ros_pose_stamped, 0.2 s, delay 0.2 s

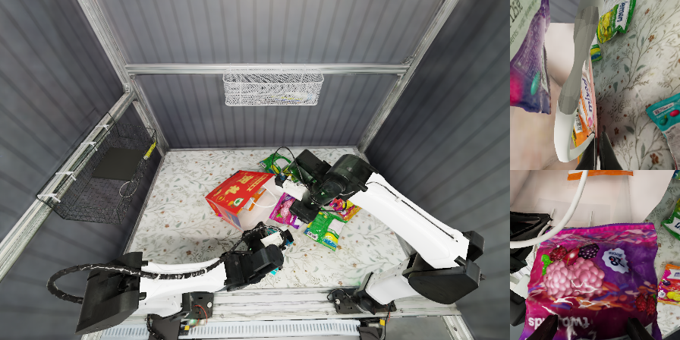R 222 -84 258, 18 17 -97, 78 -63 3, 51. L 218 36 151, 91 -20 -37, -42 -40 -82, 2. Camera -51 62 797, 63 -1 -78, -3 -100 0
right_pose: {position: {x: 0.2219, y: -0.0839, z: 0.2584}, orientation: {x: -0.895, y: -0.429, z: -0.117, w: 0.038}}
right_gripper: {position: 0.0506}
left_pose: {position: {x: 0.2177, y: 0.0361, z: 0.1514}, orientation: {x: -0.661, y: 0.497, z: -0.510, w: 0.235}}
left_gripper: {position: 0.0020}

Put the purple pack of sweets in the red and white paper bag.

right_pose: {position: {x: 0.2235, y: -0.0580, z: 0.2879}, orientation: {x: -0.895, y: -0.410, z: -0.168, w: 0.053}}
right_gripper: {position: 0.0453}
left_pose: {position: {x: 0.2185, y: 0.0441, z: 0.1469}, orientation: {x: -0.662, y: 0.493, z: -0.502, w: 0.257}}
left_gripper: {position: 0.0000}
